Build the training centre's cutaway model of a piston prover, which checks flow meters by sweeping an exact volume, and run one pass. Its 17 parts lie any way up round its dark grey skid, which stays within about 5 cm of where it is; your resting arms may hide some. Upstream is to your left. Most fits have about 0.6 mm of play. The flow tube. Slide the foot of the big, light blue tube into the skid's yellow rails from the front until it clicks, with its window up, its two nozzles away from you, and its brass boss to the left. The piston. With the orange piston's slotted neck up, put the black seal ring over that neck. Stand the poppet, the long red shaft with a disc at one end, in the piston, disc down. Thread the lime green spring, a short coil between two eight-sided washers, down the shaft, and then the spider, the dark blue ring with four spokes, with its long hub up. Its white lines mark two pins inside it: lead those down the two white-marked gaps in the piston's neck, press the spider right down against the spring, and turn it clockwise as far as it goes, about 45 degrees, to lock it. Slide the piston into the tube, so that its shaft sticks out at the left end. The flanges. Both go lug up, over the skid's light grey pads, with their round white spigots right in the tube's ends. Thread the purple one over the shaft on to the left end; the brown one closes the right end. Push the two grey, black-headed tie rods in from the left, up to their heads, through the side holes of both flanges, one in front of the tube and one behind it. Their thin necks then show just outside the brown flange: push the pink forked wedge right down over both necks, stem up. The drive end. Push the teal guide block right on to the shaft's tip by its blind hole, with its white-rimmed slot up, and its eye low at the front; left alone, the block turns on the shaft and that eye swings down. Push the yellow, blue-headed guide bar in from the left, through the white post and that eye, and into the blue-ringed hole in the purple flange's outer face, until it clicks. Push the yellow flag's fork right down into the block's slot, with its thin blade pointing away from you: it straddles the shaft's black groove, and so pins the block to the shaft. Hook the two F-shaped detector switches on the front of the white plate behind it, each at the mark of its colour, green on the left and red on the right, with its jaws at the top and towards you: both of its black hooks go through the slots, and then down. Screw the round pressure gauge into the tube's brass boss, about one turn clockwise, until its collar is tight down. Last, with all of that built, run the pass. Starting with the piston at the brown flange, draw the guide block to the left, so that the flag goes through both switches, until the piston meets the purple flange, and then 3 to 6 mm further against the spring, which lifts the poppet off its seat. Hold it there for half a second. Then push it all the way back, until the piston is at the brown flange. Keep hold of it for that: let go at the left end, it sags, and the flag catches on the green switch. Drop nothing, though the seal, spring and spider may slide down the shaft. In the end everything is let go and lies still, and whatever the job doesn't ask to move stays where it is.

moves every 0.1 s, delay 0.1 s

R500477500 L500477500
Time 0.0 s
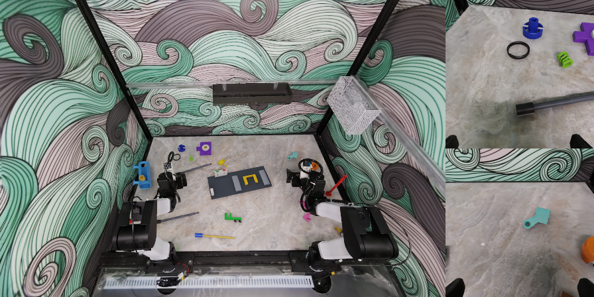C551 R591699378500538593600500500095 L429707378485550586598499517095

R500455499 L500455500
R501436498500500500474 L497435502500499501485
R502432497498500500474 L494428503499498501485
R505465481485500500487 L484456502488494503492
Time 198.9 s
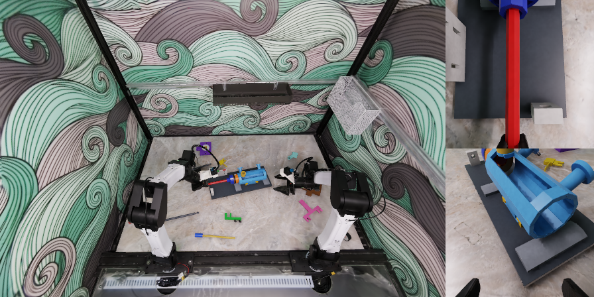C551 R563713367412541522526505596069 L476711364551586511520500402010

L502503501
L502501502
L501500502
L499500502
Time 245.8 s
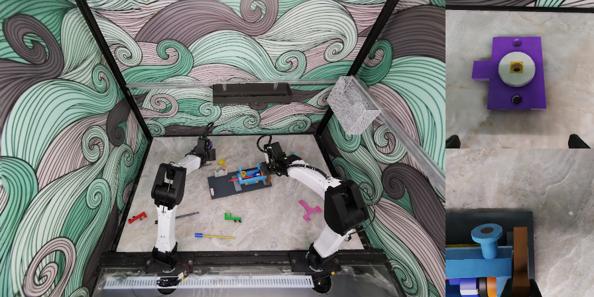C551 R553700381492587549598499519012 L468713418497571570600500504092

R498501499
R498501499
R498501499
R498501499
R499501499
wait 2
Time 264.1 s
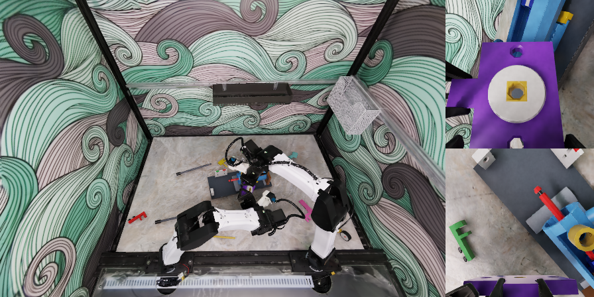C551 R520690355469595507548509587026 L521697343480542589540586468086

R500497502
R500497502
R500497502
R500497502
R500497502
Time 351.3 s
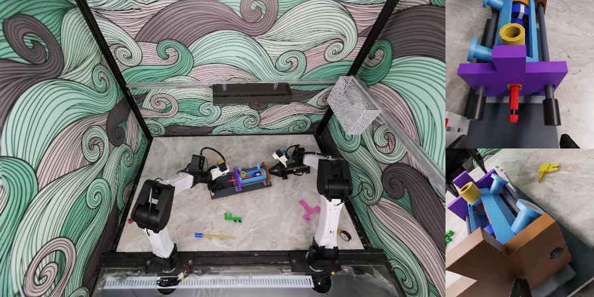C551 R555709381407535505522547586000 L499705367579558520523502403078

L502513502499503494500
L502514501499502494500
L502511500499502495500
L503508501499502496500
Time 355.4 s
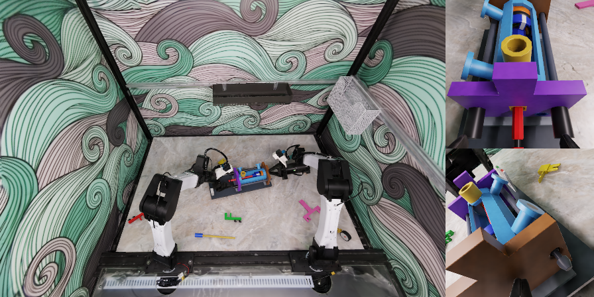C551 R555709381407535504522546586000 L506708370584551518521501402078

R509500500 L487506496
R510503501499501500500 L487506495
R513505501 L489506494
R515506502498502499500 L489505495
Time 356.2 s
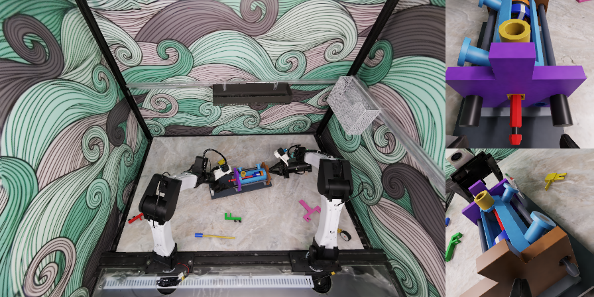C551 R555704380405532503518546587000 L503710369583553518521500402078

R516518503497503496500 L499496499
R516518504497503496500 L500496499
R516519504497503496500 L501495500
R514518503497502496500 L501495500
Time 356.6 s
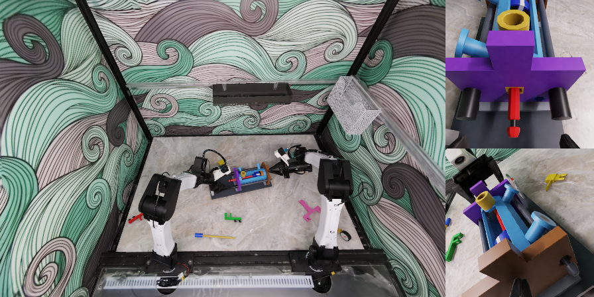C551 R556705380405531503518546587000 L502711369582554517521499402078

R510513502498501496500 L501495500
R506507501500500496500 L501495500
R502503500501500496500 L501496500
R501502500 L501497500
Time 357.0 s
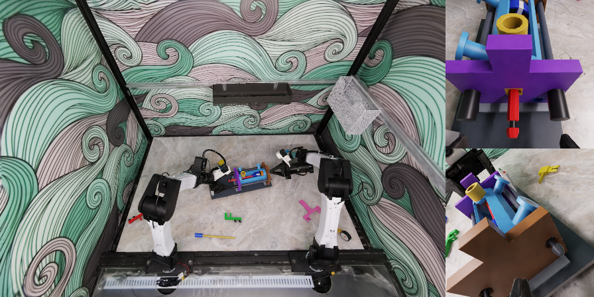C551 R559708381406533504520548585000 L503710369583553517521499402078

L500499500
hold
hold
R500498499
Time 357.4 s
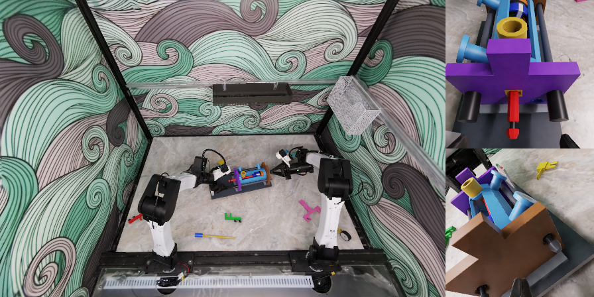C551 R559709381406535504521547586000 L503710369583553517520500402078

R500497499
R499496500
R500496500
R500496500
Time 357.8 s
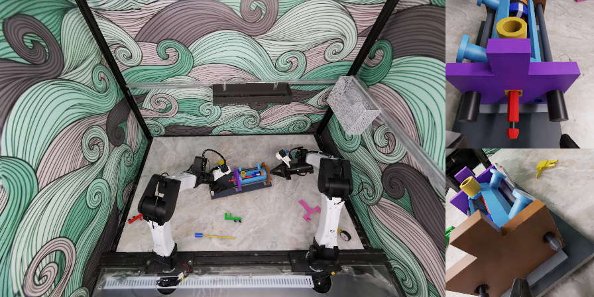C551 R559710381406535504522548585000 L503710368583553517520500402078

R500497500
hold
hold
hold
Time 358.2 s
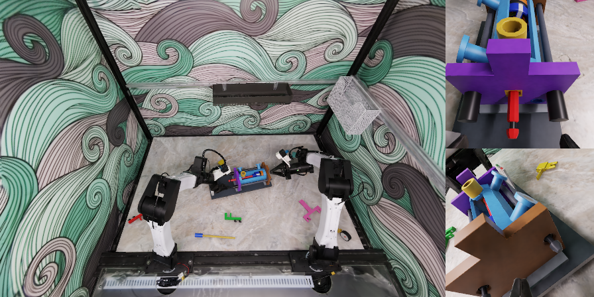C551 R559709381406535504522547586000 L503710368583553517520500402078

R510496499499500500540 L489493498
R519492497499500499540 L477486496
R522490493498501494526 L481473500501501498464
R520493488496501490500 L493464504501503495464
R514494482494501486500 L506460506501506493481
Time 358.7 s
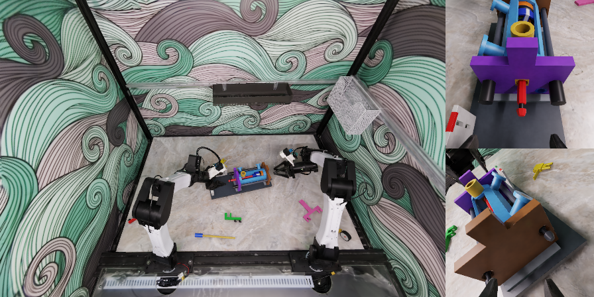C551 R564707381407537506525547585039 L497704369583552520523500403052

R512495480493501485500 L511457511501507491500
R513499481491503484500 L511455512501508491500
R513502482490503484500 L510455513501507490500
R511506485491503488500 L507469509499506493500
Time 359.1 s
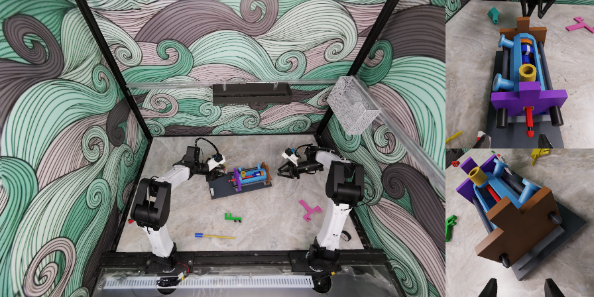C551 R568703376414550506532545583040 L499690373588544517517502402042

R513505486491503488500 L508474509498506492500
R514505484491504487500 L509475511497507492500
R515504483491504485500 L511470517498507490500
R512503486492503488500 L509479514497505492500
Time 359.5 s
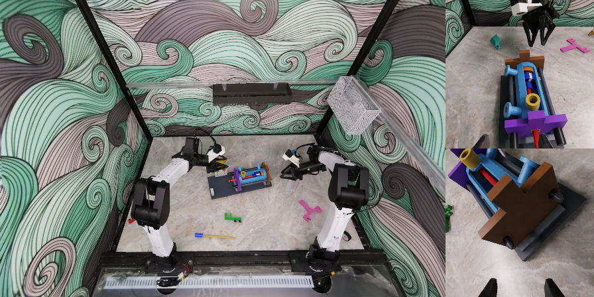C551 R571703372421560505540545580040 L502677377593535513512505401042

R512503486493503487500 L509480514496506491500
R512505484491503487500 L511479517496507490500
R513505481491504485500 L513473523497508489500
R510503486493503488500 L510481518497506491500
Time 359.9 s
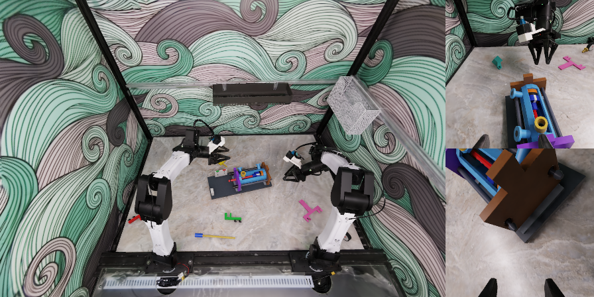C551 R574702368429570505548543577040 L505667382596525508506507400042

R511504484492503487500 L511481518497507490500
R513506483491503486500 L514480521498508488500
R515507481490504485500 L518476528500509486500
R518506477490505481500 L514485520500507489500
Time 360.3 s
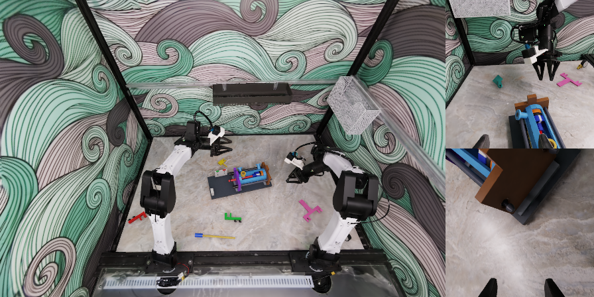C551 R578702365438579504555540573040 L508658388599515501500506400042

R520506475489505478500 L510493511499505493500
R521508472488505476500 L507498506499503497500
R523509472488506475500 L506503505
R524512471487506475500 L506506506
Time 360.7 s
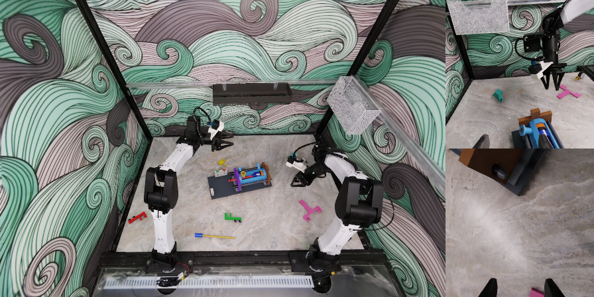C551 R583702358455589500566533568040 L509653390600507497497506400042

R526512471487506474500 L506507506
R526513472487506474500 L505507506
R526513472488506473500 L503506504
R526512473489506474500 L502503502
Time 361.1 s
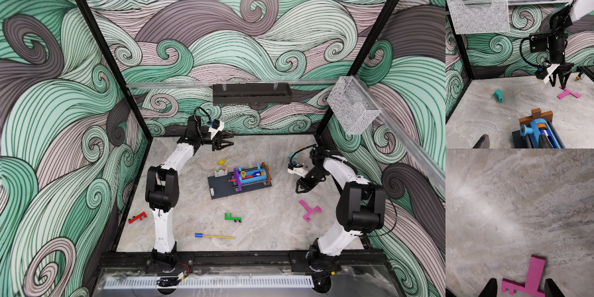C551 R590705349480598491577521560040 L510655392600507496496505400042

R524511476490506477500
R522509481492505480500
R518508484493504483500
R515507487494503485500
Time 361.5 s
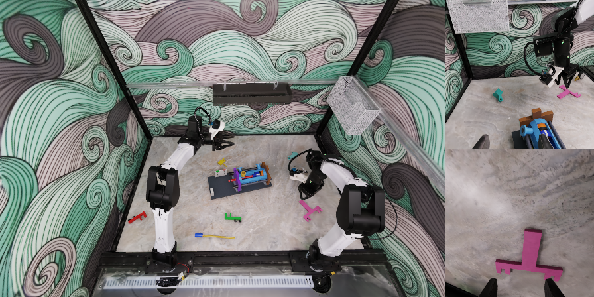C551 R595708344496599485582512556040 L510655392600507496496505400042

R512506489495502487500
R511505491496502489500
R511505491496502490500
R510505492496502490500
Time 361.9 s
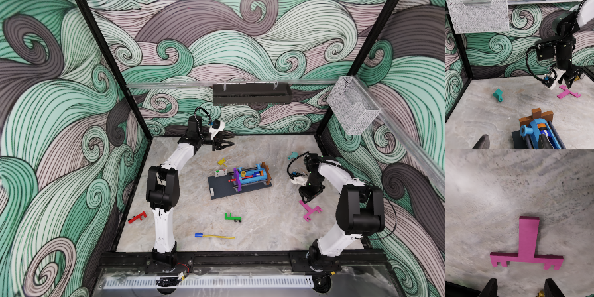C551 R597710340505598481585506553040 L510655392600507496496505400042

R509504494497501491500
R507503496497500493500
R505502497498500495500
R504502498498500496500
